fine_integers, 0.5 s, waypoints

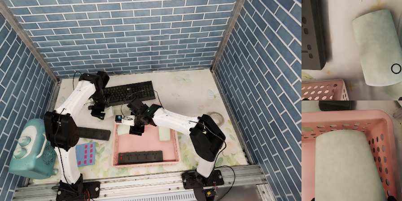R 273 30 101, 18 47 -87, 98 -12 15, 69. L 367 180 127, -5 2 -100, 98 -18 -5, 88. Camera -119 -46 904, 57 -4 -82, -9 -100 -1
27342,2992,10137,-20848,-19195,-6849,6924,36715,18005,12735,-23848,-19779,430,8812

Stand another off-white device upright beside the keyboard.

29003,2893,18729,-20637,-19235,-6932,2878,33380,19139,14072,-27034,-15849,104,8874
